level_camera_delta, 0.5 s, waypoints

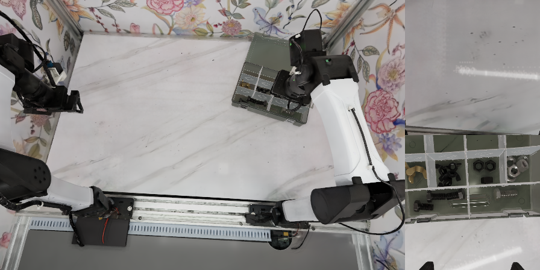R 260 572 323, 14 93 33, 92 0 -39, 59. L -424 594 272, 0 100 -1, 100 0 5, 95. Camera 792, 0 95 31, 100 0 0

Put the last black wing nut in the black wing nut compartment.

R497498508504492498501 L500500500
